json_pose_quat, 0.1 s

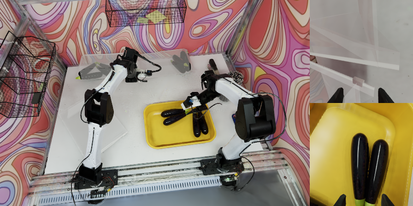R 275 -172 100, -7 65 -75, 93 33 19, 43. L 548 100 78, 47 -3 -88, -88 7 -47, 39. Camera -114 14 865, 50 -3 -86, -10 -99 -3
{"right": {"position": [0.275, -0.172, 0.100], "rotation": [0.224, -0.514, -0.783, -0.269], "gripper": 0.043}, "left": {"position": [0.548, 0.100, 0.078], "rotation": [0.167, -0.658, 0.712, -0.178], "gripper": 0.039}}

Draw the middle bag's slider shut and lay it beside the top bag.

{"right": {"rotation": [0.225, -0.514, -0.783, -0.269], "gripper": 0.044}, "left": {"position": [0.558, 0.094, 0.061], "rotation": [0.162, -0.635, 0.734, -0.177], "gripper": 0.040}}
